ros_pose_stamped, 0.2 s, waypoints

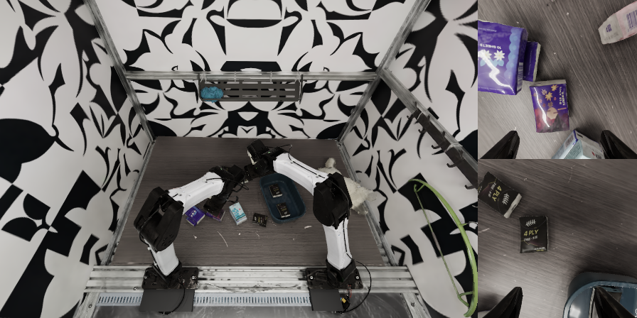R 418 -26 112, 37 14 -92, 36 -93 0, 67. L 268 151 91, 13 22 -97, 89 -46 2, 74. Camera -124 64 897, 62 -1 -78, 0 -100 1
right_pose: {position: {x: 0.4184, y: -0.0256, z: 0.1121}, orientation: {x: -0.963, y: -0.180, z: -0.198, w: 0.038}}
right_gripper: {position: 0.0669}
left_pose: {position: {x: 0.2685, y: 0.1511, z: 0.0915}, orientation: {x: -0.846, y: -0.518, z: -0.116, w: 0.060}}
left_gripper: {position: 0.0744}

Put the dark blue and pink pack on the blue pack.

right_pose: {position: {x: 0.4524, y: 0.0225, z: 0.0854}, orientation: {x: -0.963, y: -0.188, z: -0.190, w: 0.031}}
right_gripper: {position: 0.0671}
left_pose: {position: {x: 0.2621, y: 0.1575, z: 0.0789}, orientation: {x: -0.821, y: -0.556, z: -0.104, w: 0.077}}
left_gripper: {position: 0.0757}
